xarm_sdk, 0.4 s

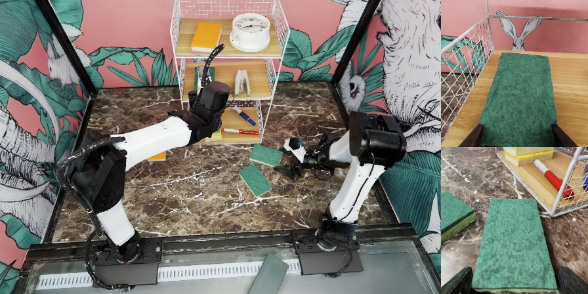R 306 -222 15, 38 83 -40, 91 -41 0, 84. L 420 51 267, 95 8 -30, 9 -100 1, 56. Camera -190 38 838, 57 -4 -82, -6 -100 0
right.set_servo_cartesian([306.0, -222.2, 15.0, -179.8, -66.3, 65.5])
right.set_gripper_position(775)
left.set_servo_cartesian([420.4, 50.5, 266.7, 177.9, -72.7, 6.9])
left.set_gripper_position(517)

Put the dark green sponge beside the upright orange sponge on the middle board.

right.set_servo_cartesian([305.0, -222.2, 14.7, -179.2, -66.8, 65.4])
right.set_gripper_position(392)
left.set_servo_cartesian([420.5, 51.4, 266.9, 177.8, -72.7, 7.5])
left.set_gripper_position(792)
